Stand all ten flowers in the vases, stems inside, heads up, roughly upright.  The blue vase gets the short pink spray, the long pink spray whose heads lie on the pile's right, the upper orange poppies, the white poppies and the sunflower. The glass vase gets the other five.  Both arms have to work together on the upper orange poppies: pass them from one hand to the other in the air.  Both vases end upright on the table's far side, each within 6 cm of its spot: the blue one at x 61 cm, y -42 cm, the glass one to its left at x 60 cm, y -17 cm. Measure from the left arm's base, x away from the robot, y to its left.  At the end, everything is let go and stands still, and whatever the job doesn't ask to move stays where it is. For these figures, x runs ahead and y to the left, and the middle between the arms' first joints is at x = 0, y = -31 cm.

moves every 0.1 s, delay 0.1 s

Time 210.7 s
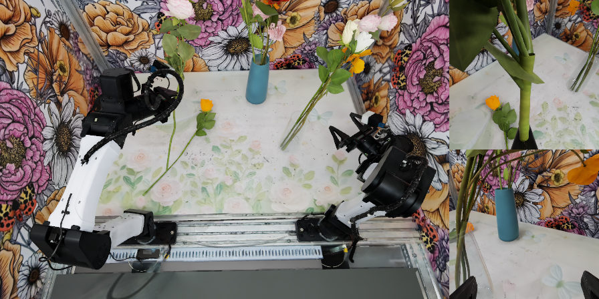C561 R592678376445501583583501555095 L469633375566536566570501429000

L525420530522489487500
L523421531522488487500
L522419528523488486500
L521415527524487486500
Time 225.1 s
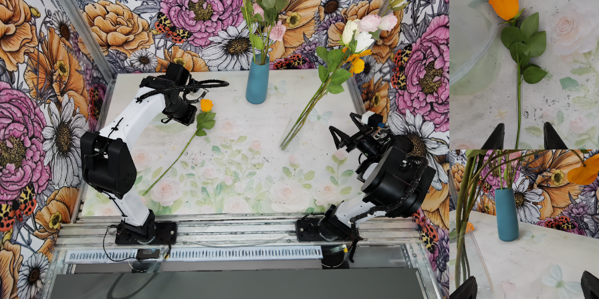C561 R592678376445501583583501555095 L461686384514596526588500452037

L484519481488498505500
L483518481488498505500
L484517481489498505500
L484517481489499506500
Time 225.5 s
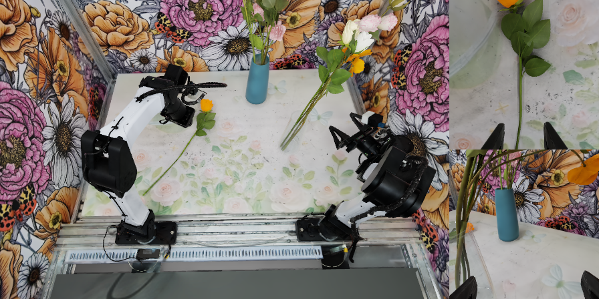C561 R592678376445501583583501555095 L459689383512597521588500453037

L485517482489499505500
L486515483490499505500
L487513485492499505500
L489511485493499504500
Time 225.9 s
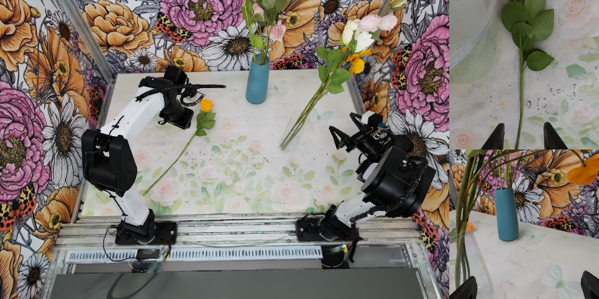C561 R592678376445501583583501555095 L458690382511598519588499453037

L489511486493499504500
L490510487493499504500
L490509487493498504500
L491508489494499503500
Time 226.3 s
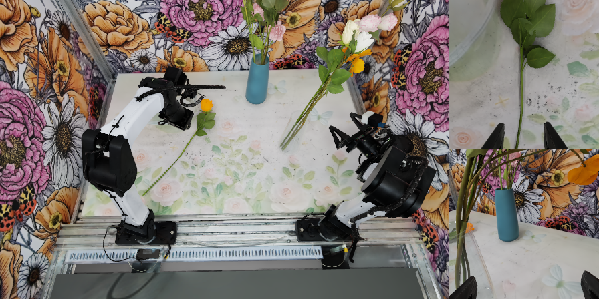C561 R592678376445501583583501555095 L457691380509598516588499453037

L494507492496499502500
L496504495497499501500
L499502498
hold
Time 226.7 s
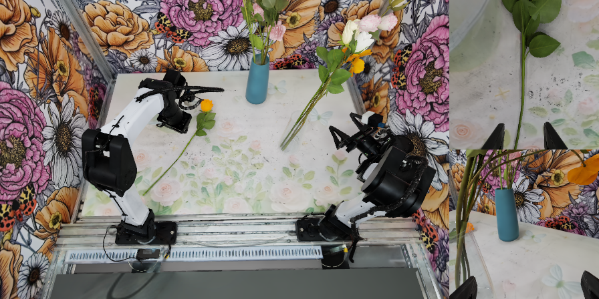C561 R592678376445501583583501555095 L455693378507599512589499454037

hold
L501499502
L501499502
L501498502
L501498502
L501498501
L501498501
L501498501
L501498501
L501498501
L501498501
L501498501
L501498501
L501498501
L502510504
L503521507
L504536509501501500490
L504549509499501501490
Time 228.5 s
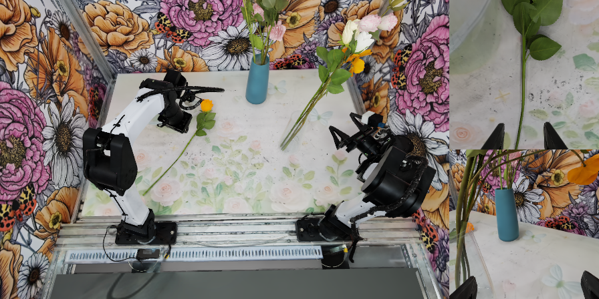C561 R592678376445501583583501555095 L456696379508599513589499454033

L504545507499501501495
L505541510501501500495
L505536510502501500495
L504530508
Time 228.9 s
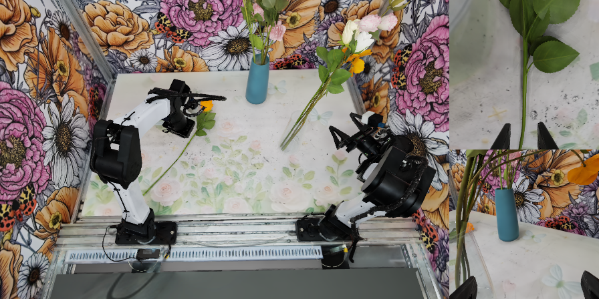C561 R592678376445501583583501555095 L456708382507599512589499454023

L503529505
L503526503
L502525502
L501521500
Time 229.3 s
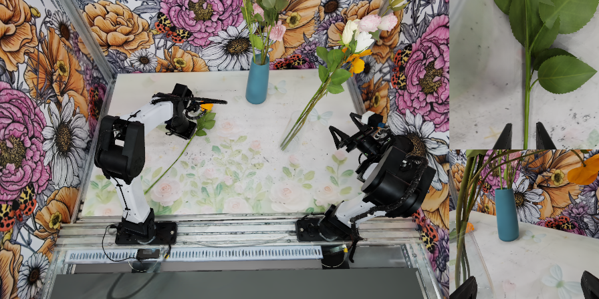C561 R592678376445501583583501555095 L457715384507599513589499454023

L501519499
L501517497
L501518497
L500519496
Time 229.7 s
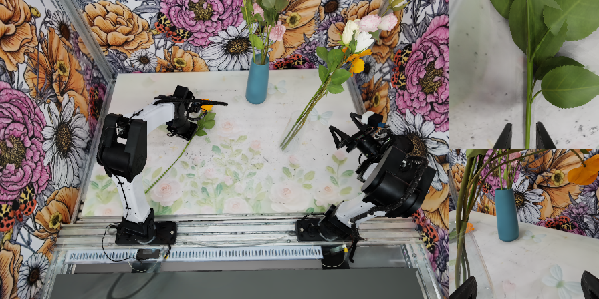C561 R592678376445501583583501555095 L457718385508599514589499454023

L500520496
L501519496
L500516495
L500513495
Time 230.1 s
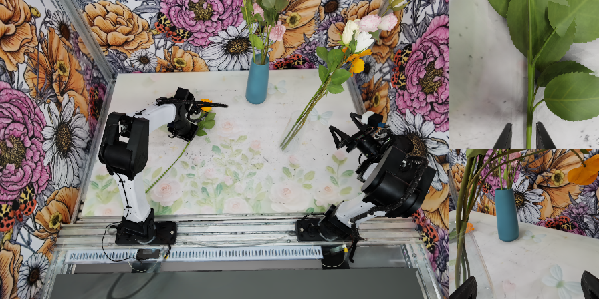C561 R592678376445501583583501555095 L457721386508599513589499454023

L500511494
L500510494
L500510493
L500510493498501501477
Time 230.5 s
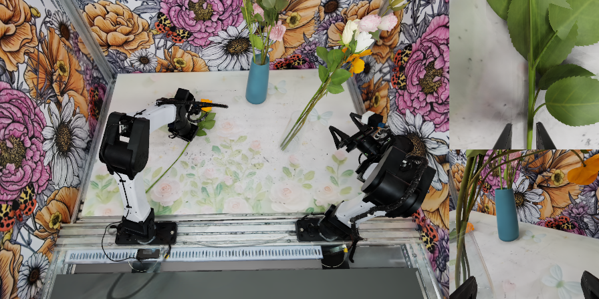C561 R592678376445501583583501555095 L457721386508599514589499454023

L500509493498501501477
L500506496499501500493
L500505496
L500505496
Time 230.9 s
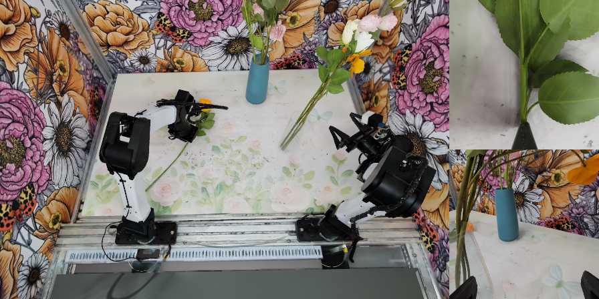C561 R592678376445501583583501555095 L457722385508599513589499454000

L500505496
L500505496
L500505496
L500505496
L500505496
L500505496
L500505496
L500504496
L500504496
L500505496499501501516
L500504496499501501516
L500505496499501500512
L501502497
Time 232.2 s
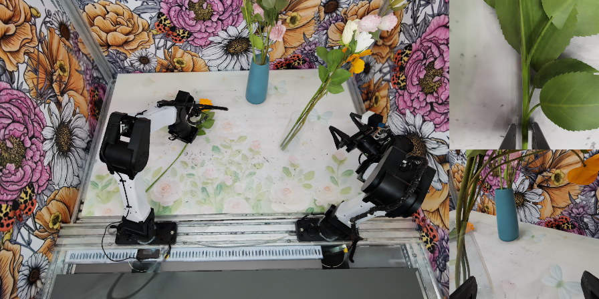C561 R592678376445501583583501555095 L457724384507599512589500454015

hold
hold
L501499500
L501500500
L501500500
L501501500
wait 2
L501501501500501500494
L501501500500501500494
L502501500500501499492
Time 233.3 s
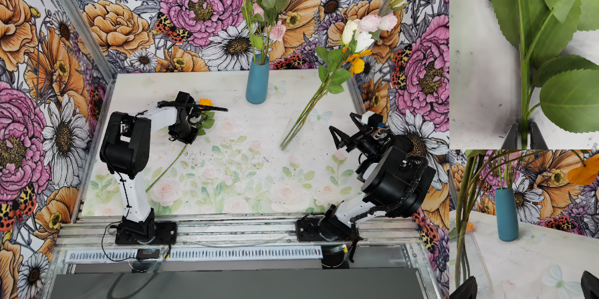C561 R592678376445501583583501555095 L457724384507599513589500454010

L502501500500501499494
L502501499500501500495
L502501499
L502501499
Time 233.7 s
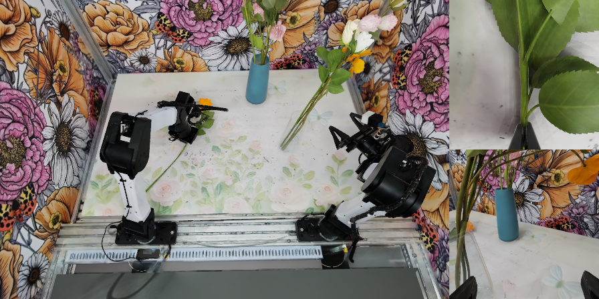C561 R592678376445501583583501555095 L457724384507599513589500454004

L502500499
L501501499499500499504
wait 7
L501489499501501499490
L501477499503501498496
L503465498505500496496
L503453497508500496496
L507439494513499495496
L512431491516497494496
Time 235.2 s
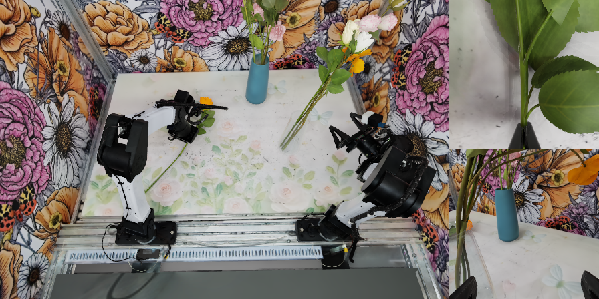C561 R592678376445501583583501555095 L459717383511598516588498453004

L516427484518495492496
L518426481519494491496
L517424480521493490496
L515423482522492490496
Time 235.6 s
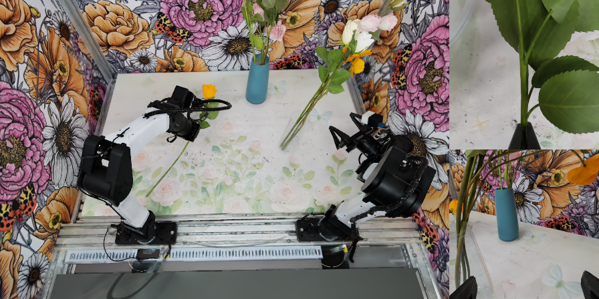C561 R592678376445501583583501555095 L467696376520593532588498452004

L510425487524491490496
L505426490525491490496
L500429494526492489496
L499428497527492488496
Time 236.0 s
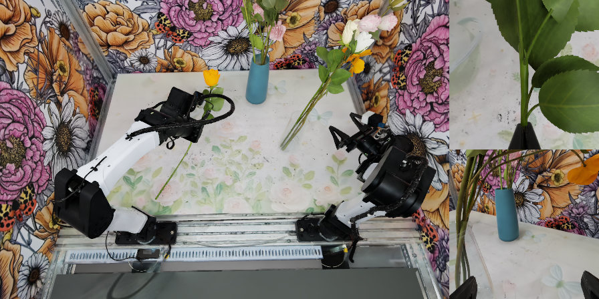C561 R592678376445501583583501555095 L472677370528582550589498454004

L500425499529493487496
L502422500530494486496
L506418500530496484496
L510415500530497483496
